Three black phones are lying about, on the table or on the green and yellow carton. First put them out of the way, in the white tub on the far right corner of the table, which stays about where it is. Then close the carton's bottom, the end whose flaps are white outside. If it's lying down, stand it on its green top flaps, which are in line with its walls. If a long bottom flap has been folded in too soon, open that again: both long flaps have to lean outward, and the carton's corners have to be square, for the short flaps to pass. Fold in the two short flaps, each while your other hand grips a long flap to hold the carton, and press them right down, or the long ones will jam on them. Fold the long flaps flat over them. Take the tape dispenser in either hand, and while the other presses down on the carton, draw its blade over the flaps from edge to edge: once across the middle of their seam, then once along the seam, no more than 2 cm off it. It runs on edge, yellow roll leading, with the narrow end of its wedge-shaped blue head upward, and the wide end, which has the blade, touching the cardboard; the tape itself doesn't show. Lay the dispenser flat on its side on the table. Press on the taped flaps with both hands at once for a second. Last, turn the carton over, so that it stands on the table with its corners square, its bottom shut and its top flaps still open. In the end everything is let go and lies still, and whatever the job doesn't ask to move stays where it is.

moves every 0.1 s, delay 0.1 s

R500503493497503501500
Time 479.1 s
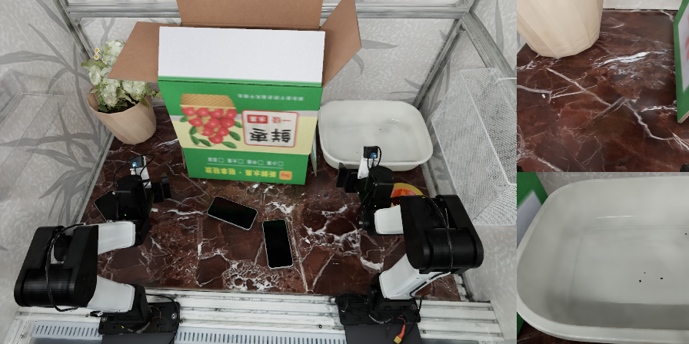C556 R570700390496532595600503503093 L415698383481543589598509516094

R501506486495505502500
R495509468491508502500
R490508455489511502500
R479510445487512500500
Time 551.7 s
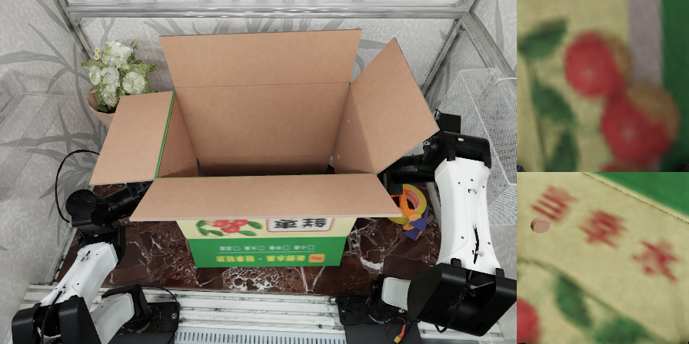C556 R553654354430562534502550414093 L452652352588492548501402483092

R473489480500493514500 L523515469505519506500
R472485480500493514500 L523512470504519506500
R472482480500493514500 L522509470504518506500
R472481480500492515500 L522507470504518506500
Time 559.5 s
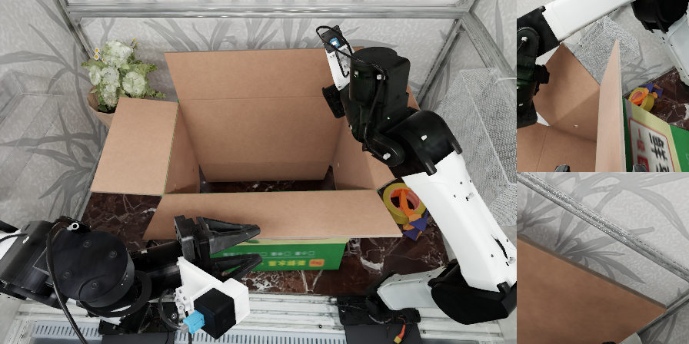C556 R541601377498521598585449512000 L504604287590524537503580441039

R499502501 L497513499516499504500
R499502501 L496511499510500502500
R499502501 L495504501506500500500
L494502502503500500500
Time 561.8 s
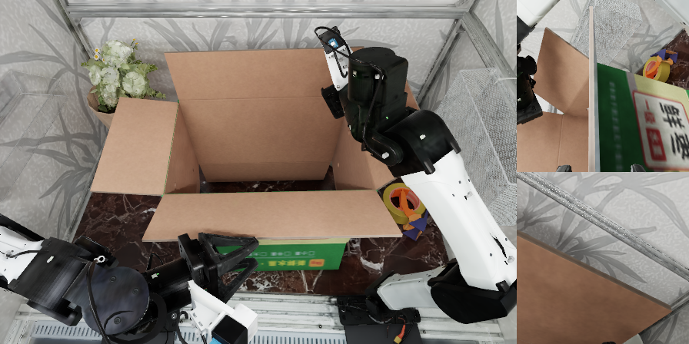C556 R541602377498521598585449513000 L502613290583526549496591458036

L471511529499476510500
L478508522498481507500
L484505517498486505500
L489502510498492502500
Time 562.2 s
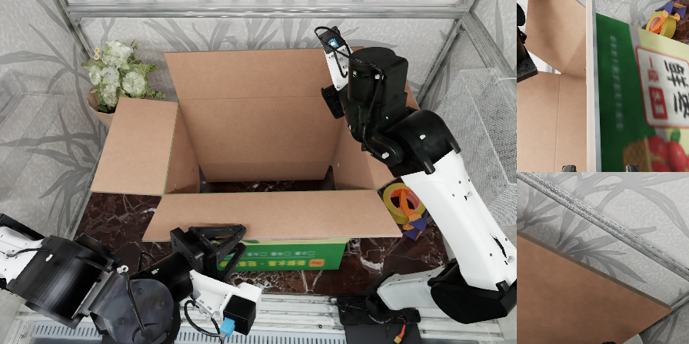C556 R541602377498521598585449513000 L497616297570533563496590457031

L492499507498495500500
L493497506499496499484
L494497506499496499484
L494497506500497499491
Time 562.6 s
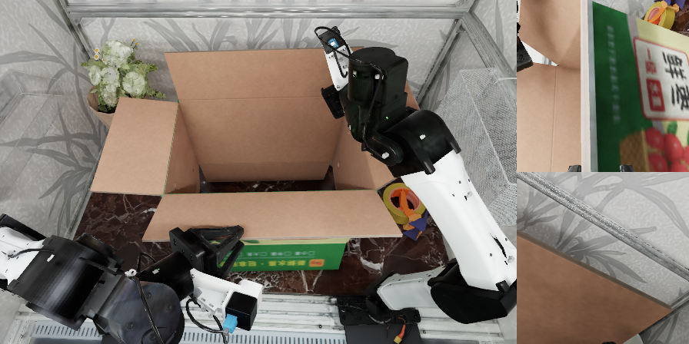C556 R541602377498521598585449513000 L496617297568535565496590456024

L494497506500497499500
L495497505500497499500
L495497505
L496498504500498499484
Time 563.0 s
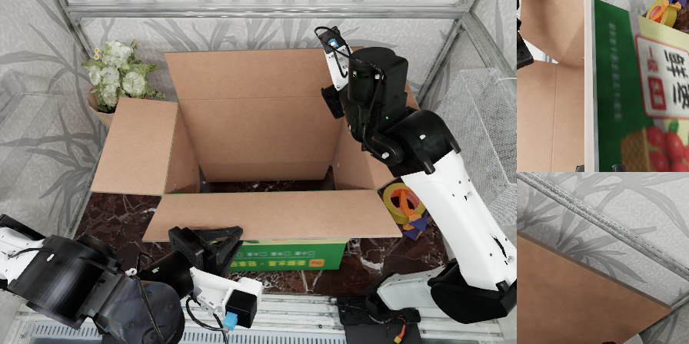C556 R541602377498521598585449513000 L496617298567535566497590456016

L497498503500499500484
L498499501500500500495
hold
hold
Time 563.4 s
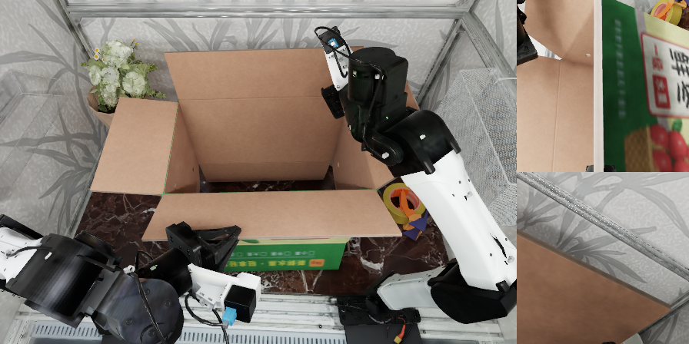C556 R541602377498521598585449513000 L495616299566534567499590456005

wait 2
L497501500
L495501500
L495501499
L495501499
L497502499
L498502499
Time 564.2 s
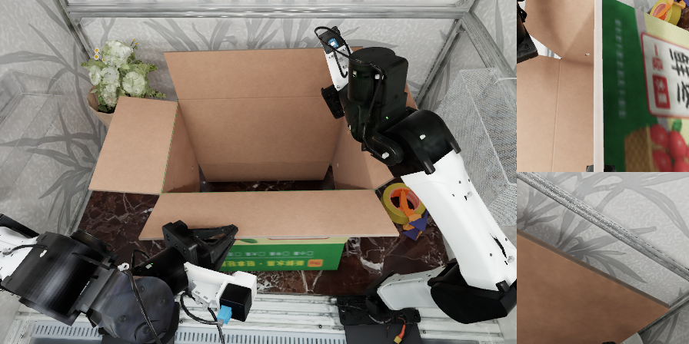C556 R541602377498521598585449513000 L494616299566534566499589455005

L499502499
L499502499
L499502499
L499502499
L499502500
L499502500
L499502500
L499502500
L499502500
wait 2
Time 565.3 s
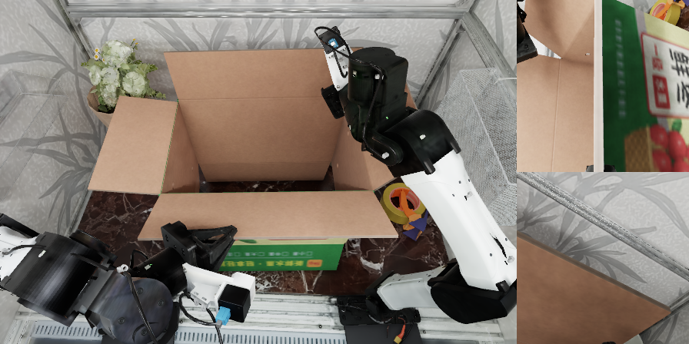C556 R541602377498521598585449513000 L494616299567534566499589455005

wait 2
R498499505501499501500 L499501501
R495498510501497501500 L498501501
R492498523501497501500 L498501501
R491497535502497501500 L497501501
R492498540502498501500
R494499539502499501500
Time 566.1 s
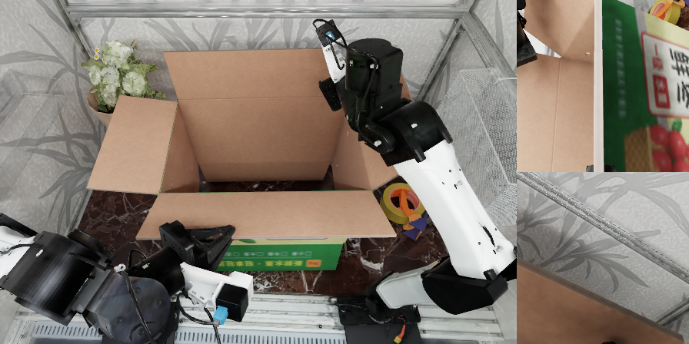C556 R540602383497522597585449514000 L493616299567534566499589455005

R497498527502500502500 L501502500
R499498518 L502502499
R506486506503501505500 L503502499
R512475499505503508500 L503502500
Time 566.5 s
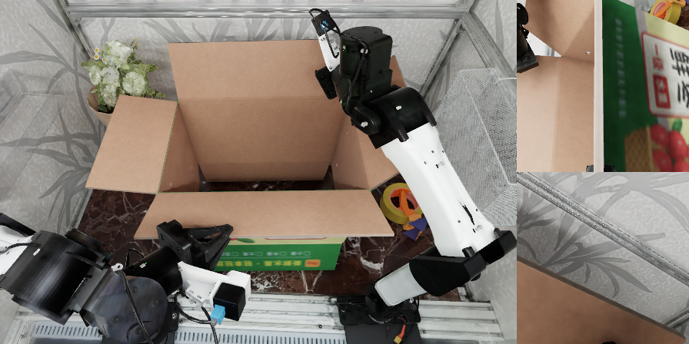C556 R540604392497523597585449514000 L492616299566534567499589455005

R524460492507505512500 L503502500
R534453486508505515500 L503502499
R546456483508505515500 L503501499
R551462481507504515500 L502501499
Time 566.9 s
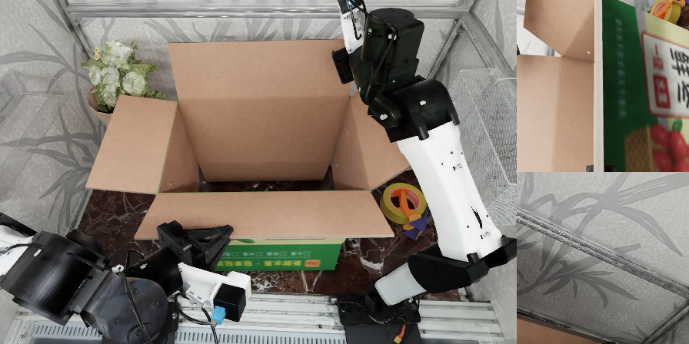C556 R548590390501513599590457505000 L492616299566534567499590456005

R555476479504503512500 L502501499
R556481475503502511500
R555494471501500510500
R552503469500498509500
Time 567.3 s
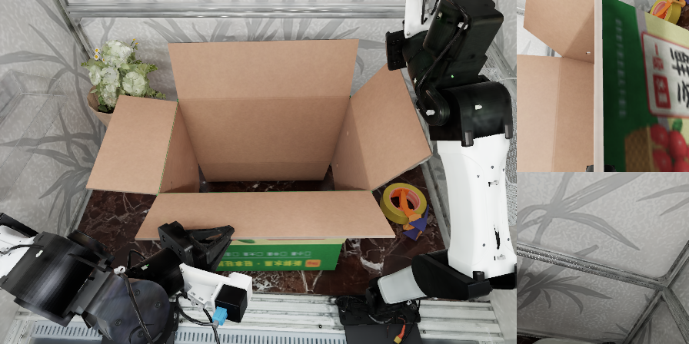C556 R569581385510507599594467493000 L493616299566534567499590456005

R544521469497495509500
R536535471494493510500
R521551476492489513500
R509558479492485515500
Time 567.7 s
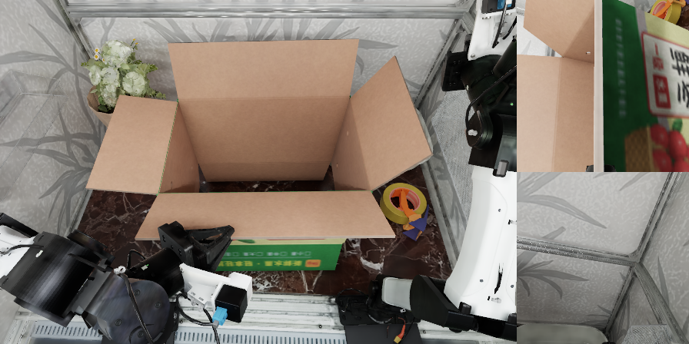C556 R590586373516510598596474487000 L493616299566534567499590456005

R491562482494479517500
R478559483497474517500
R461548484502466514500
R452538484506461511500
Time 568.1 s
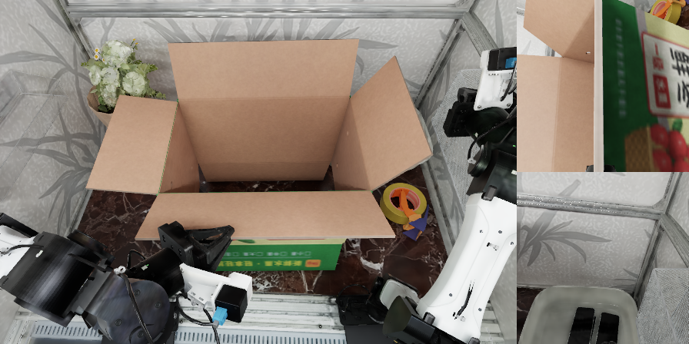C556 R592609365501522598600491501000 L493616299566534567499590456005

R446520489510457507500
R445507492511456504500
R448497497510458503500
R452497500508461503500
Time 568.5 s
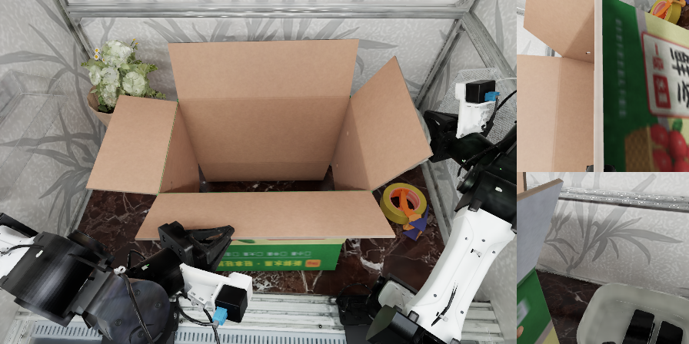C556 R580617363465515592593500536000 L493616299566534567499590456005

R457501502503465504500
R460503502499470505500
R464497500495478501500
R465491498492484498500
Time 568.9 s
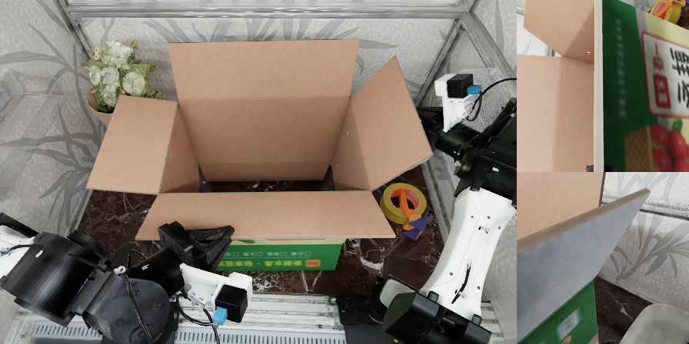C556 R570618365439511578579502561000 L493616299566534567499590456005

R465489497490492493500
R467495498487500489500
R466505499485504487500
R466510499484506486500
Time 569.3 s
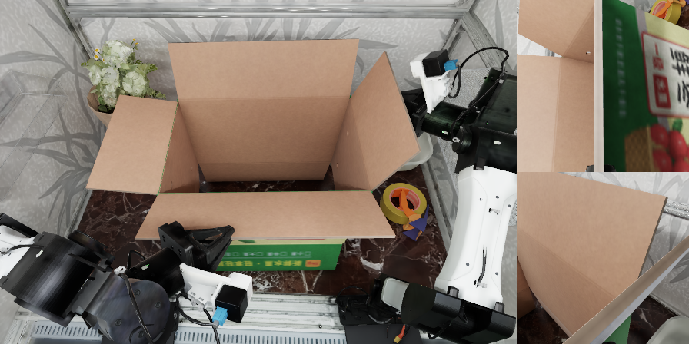C556 R557611366429520568569499572000 L493616299566534567499590456005

R466519499483506485500
R468525499483506485500
R472536498481505484500
R475543496480505484500
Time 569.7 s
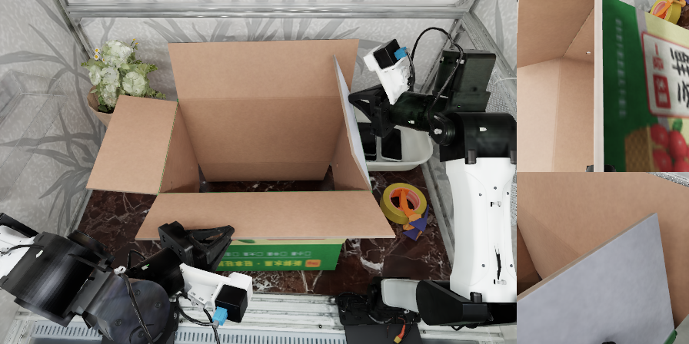C556 R542611366433536564568495573000 L493616299566534567499590456005

R480548495478504482500
R484550493477502480500
R489538495482501485500
R491527496486500489500
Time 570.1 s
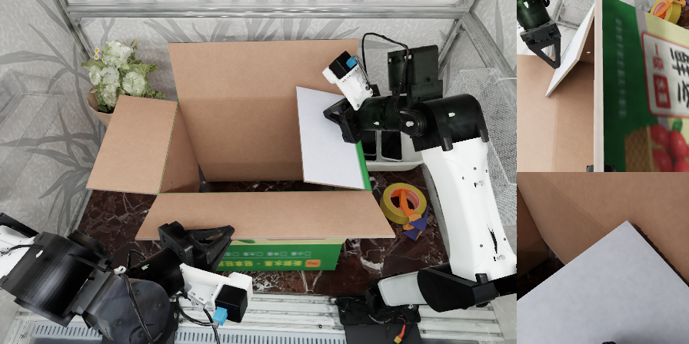C556 R533622365439557555566497575000 L493616299566534567499590456005

R497517495491500494500
R499509495494500497500
R501508495495501498500
R501507495496501499500
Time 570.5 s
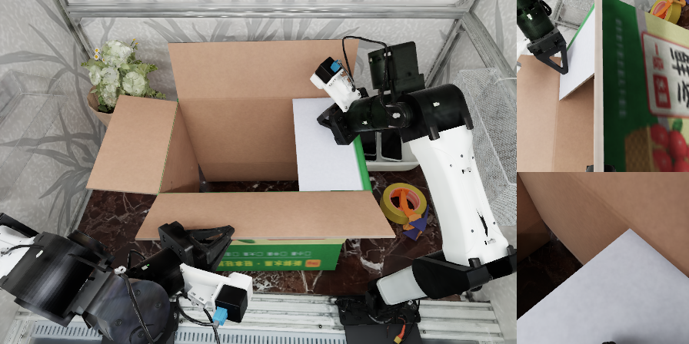C556 R531625365443564551565498576000 L493616299566534567499590456005

R500506496496500499500
R500506496496500499500
R500506496497500499500
R499504498
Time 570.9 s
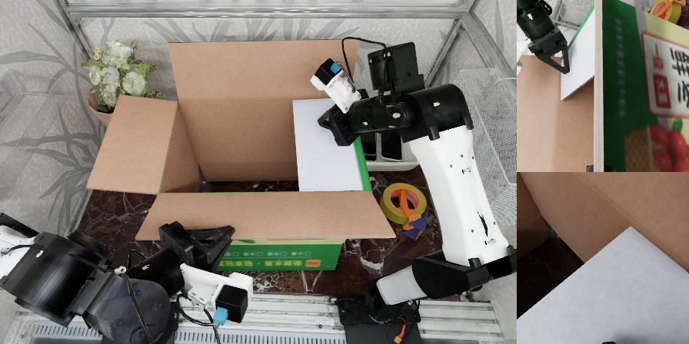C556 R531626364443565550566499575000 L493616299566534567499590456005

R500503499
R500502500
R500502500
hold
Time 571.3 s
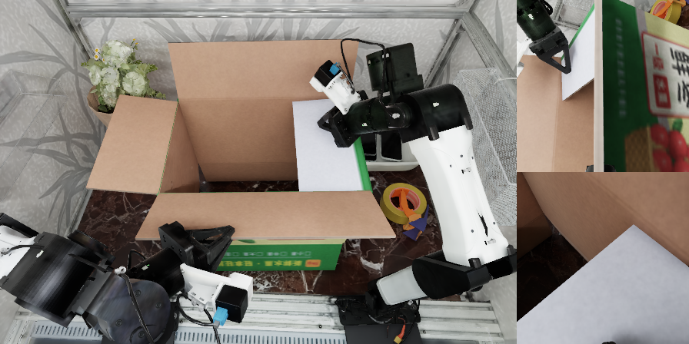C556 R531627364444566549566500575000 L493616299566534567499590456005

hold
hold
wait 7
R496492505503500504500 L500500500500500500514
R493485509507500507500
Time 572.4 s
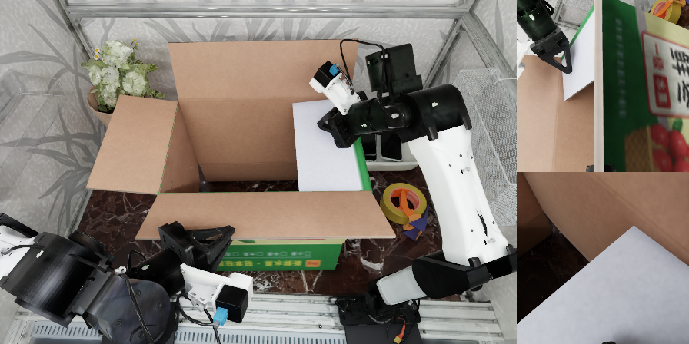C556 R531627364444567549566500575000 L493616299566534567498590456005

R489477509512500509500 L503497498499501498511
R487469507516500511500 L505490497496500491500
R486464490519498505514 L512484490494506486512
R486461476521497499505 L519479483493511483512
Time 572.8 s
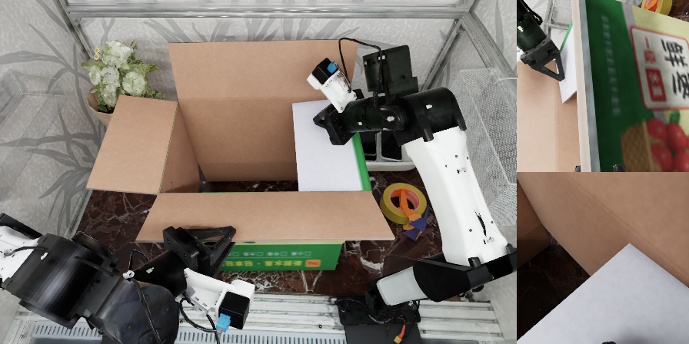C556 R529627366442563552566500575000 L493618298565537566490591460017

R485462459522494490500 L524474475492517479512
R487465450523492485500 L525469470492522476506
R487463444525489484509 L517462474488520474506
R489463442526488485509 L509454477484517472500
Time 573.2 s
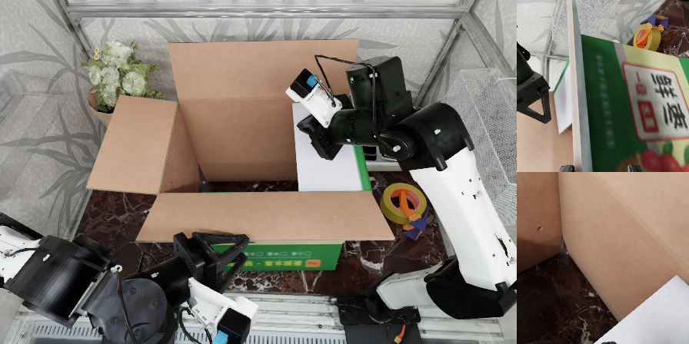C556 R518617352438556555554479582002 L499617291578534552488590459034

R490462442527485489512 L494442492477509469500
R490461444528483493507 L481434505472502467500
R491460446528482497510 L468429524470494465500
R491456446528481501507 L459432535470489464500
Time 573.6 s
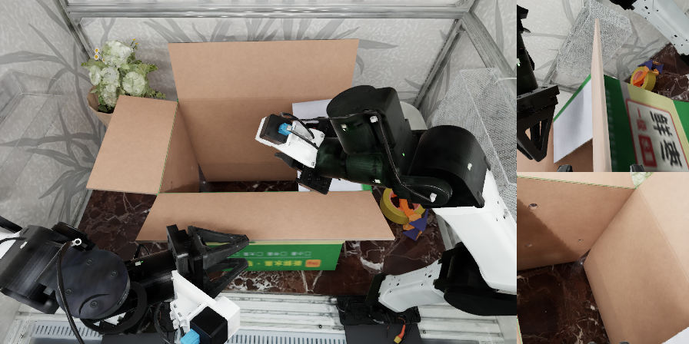C556 R508608329430551551528455585016 L498606289588527539498584447036

R492454446527483506511 L455448545476486468493
R491455447525485509508 L457461548481485471493
R490466448524488512510 L459474548487484476492
R491471449522491516506 L462481545490485478500
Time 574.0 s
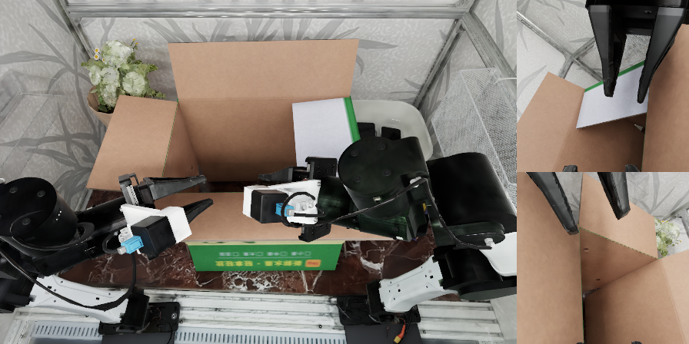C556 R502600306417539539505435576030 L484593307583516553528571435029

R493490456522493514506 L465488540493487482495
R495501465522495513500 L468492538494489485500
R497510483521498510500 L468493531494492487495
R499513493520499508500 L467492526494494487500
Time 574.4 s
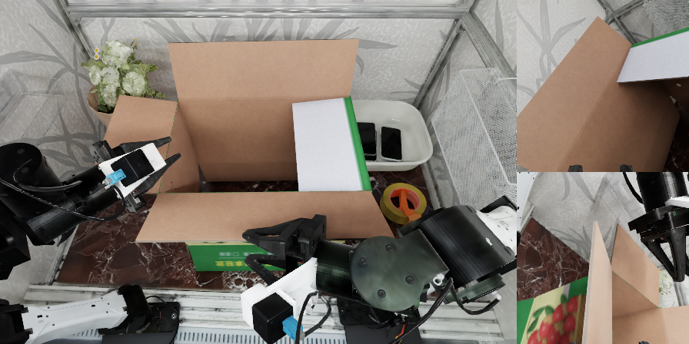C556 R497606288409529531493418558036 L470595327567516573549564441023

R501505502514501507500 L466493520492495487494
R502498505509501506500 L464496519490496488500
R502488506503502507500 L458496520490493488494
R503487506501502507500 L452497521490490488500
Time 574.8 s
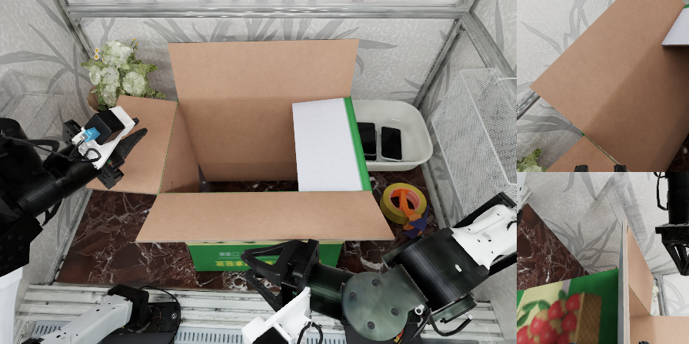C556 R497615286409525532490410543036 L452597340551521583564555447017

R504486506500502506500 L445501520492486490494
R504487505499502506500 L439502519494483493500
R504486505499502505500 L437508517497481497500
R504487505499502505500 L436512517498479501500
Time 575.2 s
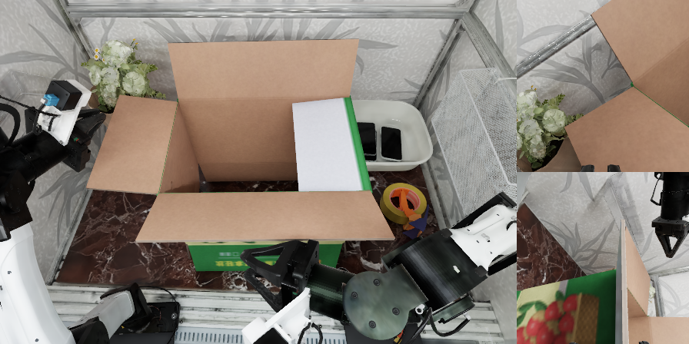C556 R497615287409524533491410542036 L430602351532530590580543457010

R504487505499502505500 L442521517498481502500
R504487505499502505500 L444528519498481501500
R504488504498501505500 L458534521499486495495
R503490503498501504500 L470536524501490490495
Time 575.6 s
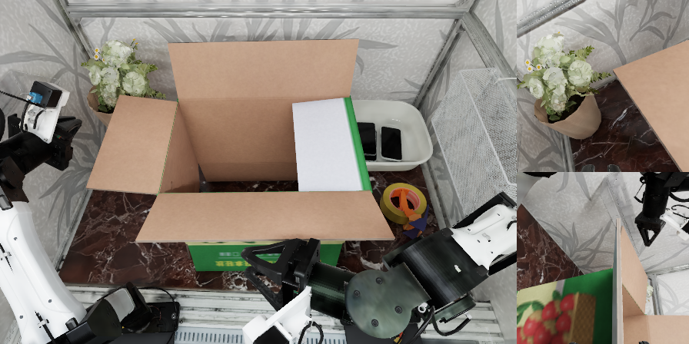C556 R497614287409523534493410542036 L412614358516540590587537468008

R501493502 L494533524502499479494
R500496501 L511526522503504471500
R499498500 L528512517503510464500
L538504513503514460500
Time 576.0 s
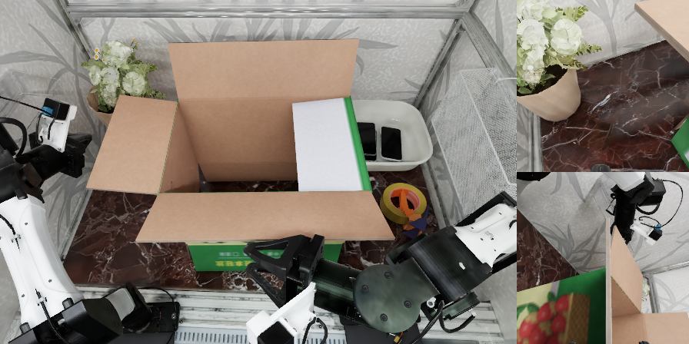C556 R498612288408520534496410543036 L409632364523545586593514467000

L542496509501516461500
L542494506499517462500
L536490503498515467500
L531490500498514470500
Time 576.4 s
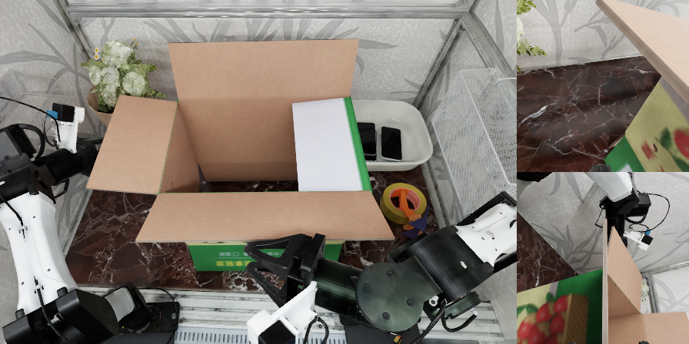C556 R498611288408520534497410543036 L420636366550537579587478455000

R499501499 L525490499498511476500
L521490499498510480500
L515491501499507486500
L510493502500504490500
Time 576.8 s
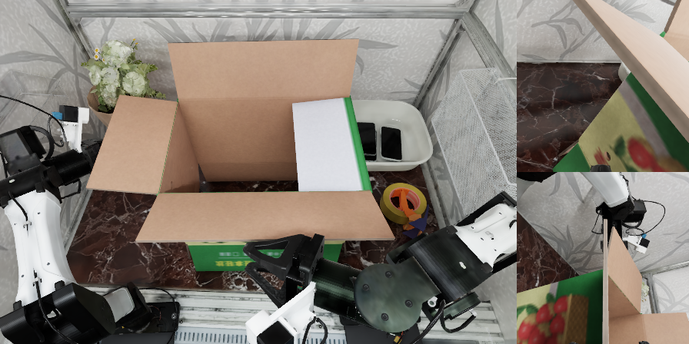C556 R497611288408520534497410543036 L427636365565528571575457449000

L506494502501502494500
L504493501502501496500
L504491501503501498500
L504492501503501499500
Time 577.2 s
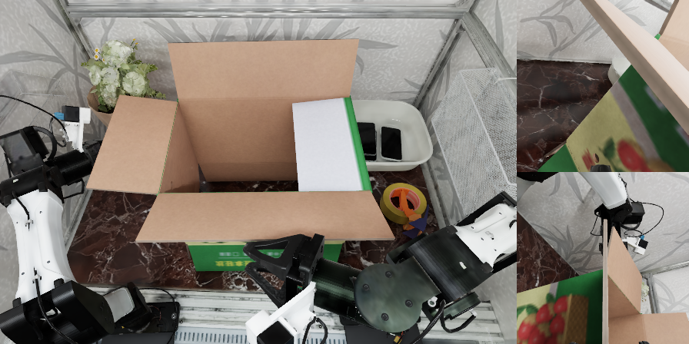C556 R497611288408520534497410543036 L428636365567526569571451450000

L504492501503501499500
L503492501503501499500
L503493500503501499500
L502493500
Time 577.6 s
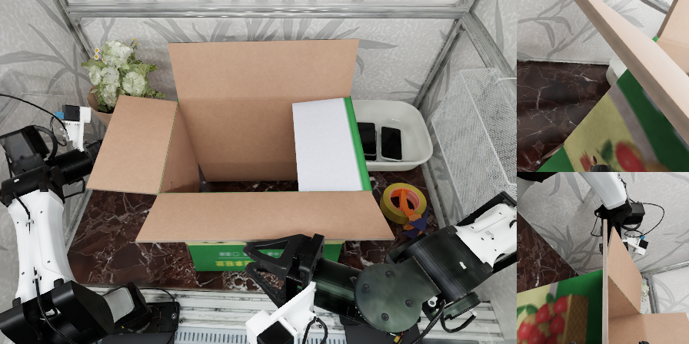C556 R497611288408520534497410543036 L428636365568525569570450449000

L502495499
L501496499
L500498499
hold
